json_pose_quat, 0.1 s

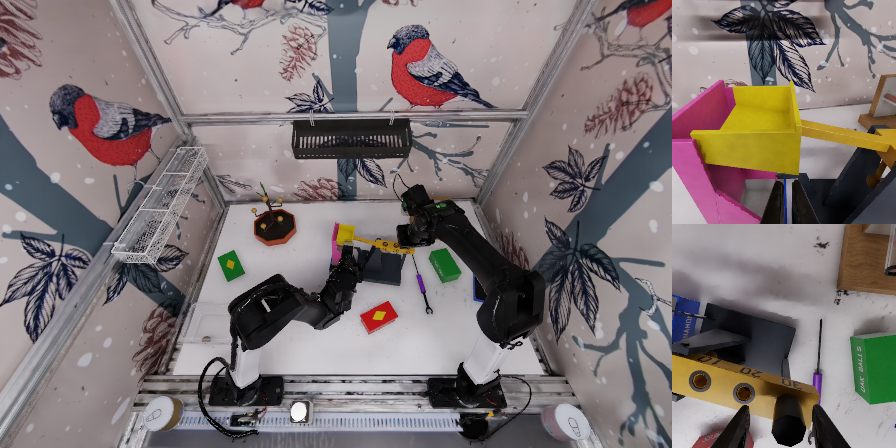R 388 -174 189, 35 5 -94, 13 -99 -1, 41. L 374 10 148, 98 -15 -8, -15 -99 -1, 5. Camera -121 34 899, 64 2 -77, 1 -100 -2
{"right": {"position": [0.388, -0.174, 0.189], "rotation": [0.016, -0.982, -0.063, -0.180], "gripper": 0.041}, "left": {"position": [0.374, 0.010, 0.148], "rotation": [0.049, 0.733, -0.060, 0.675], "gripper": 0.005}}

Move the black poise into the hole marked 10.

{"right": {"position": [0.385, -0.178, 0.182], "rotation": [0.012, -0.983, -0.063, -0.172], "gripper": 0.040}, "left": {"position": [0.377, 0.011, 0.155], "rotation": [0.051, 0.729, -0.056, 0.680], "gripper": 0.004}}
